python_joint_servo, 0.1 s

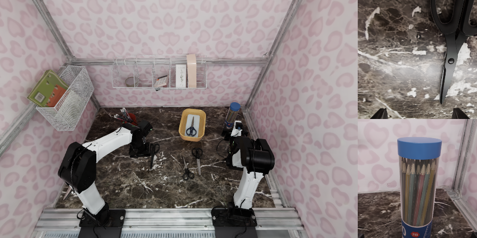R joints -9 114 31 83 1 0, 453 -379 132, 99 -16 -2, -16 -99 0, 88. L joints -28 102 74 -60 0 -33, 287 149 83, 1 0 -100, 8 -100 0, 56. Camera -113 -59 885, 64 1 -77, 0 -100 -1
right.servo_j([-0.156, 1.991, 0.540, 1.443, 0.014, 0.008])
right.gripper.move(0.088)
left.servo_j([-0.486, 1.782, 1.291, -1.050, -0.008, -0.573])
left.gripper.move(0.056)

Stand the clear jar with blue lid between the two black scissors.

right.servo_j([-0.157, 2.055, 0.668, 1.355, 0.015, 0.010])
right.gripper.move(0.089)
left.gripper.move(0.057)
